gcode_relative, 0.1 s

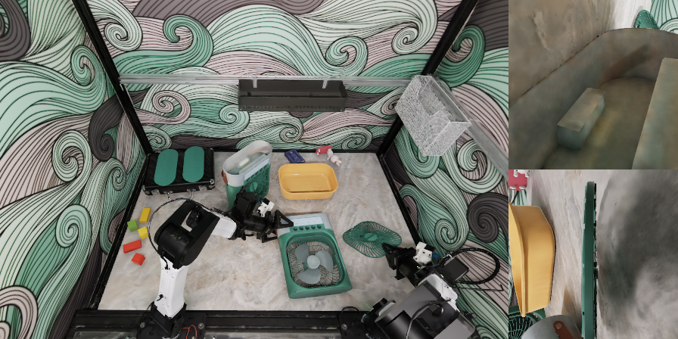R 224 -390 77, 85 24 -47, -42 -22 -88, 4. L 297 -51 52, -2 -92 -38, 4 -38 92, 88. Camera -120 62 884, 65 0 -76, 0 -100 1

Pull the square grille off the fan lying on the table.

T1 G91 G1 X0.2 Y0.5 Z-7.4 A-0.2 B-0.1 C0.0 S43.8
T2 G91 G1 X0.0 Y0.0 Z0.0 A0.0 B0.0 C0.0 S82.9
